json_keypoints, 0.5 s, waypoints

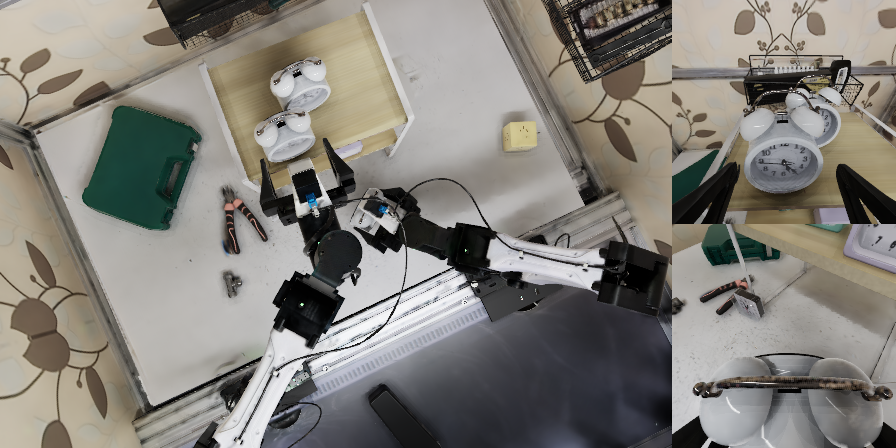R 244 -63 96, 65 47 -60, 58 -82 -1, 84. L 353 32 386, 99 -11 -13, -11 -99 -2, 94. Camera 203 41 1104, 5 -3 -100, -43 -90 0
{"right": {"points": [165.7, -119.0, 168.3, 213.7, -20.5, 96.8, 273.7, -105.2, 95.9]}, "left": {"points": [234.8, 45.3, 401.5, 346.5, -24.6, 384.6, 359.5, 88.7, 387.2]}}

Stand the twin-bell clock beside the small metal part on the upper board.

{"right": {"points": [179.1, -101.7, 289.5, 253.7, -38.0, 213.7, 277.5, -95.5, 214.3]}, "left": {"points": [190.1, 72.2, 354.5, 306.0, 8.1, 342.7, 312.4, 122.3, 339.9]}}
